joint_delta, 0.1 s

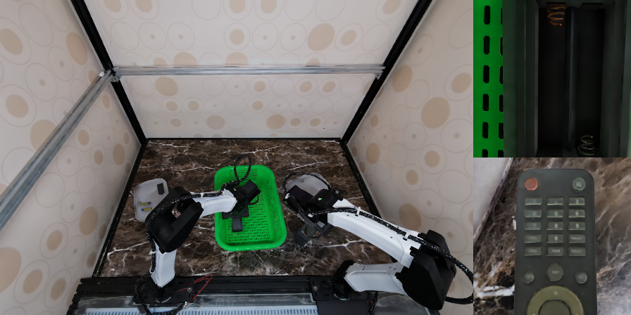R joints 41 74 53 -69 35 90, 213 -249 138, 37 -43 -82, -76 -65 0, 73. L joints -46 110 66 -34 -15 -50, 293 60 21, 33 3 -94, 10 -100 1, 62. Camera -129 65 881, 65 -1 -76, -1 -100 1

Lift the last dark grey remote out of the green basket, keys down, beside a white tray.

R517498530457500526501 L499504502504499504499
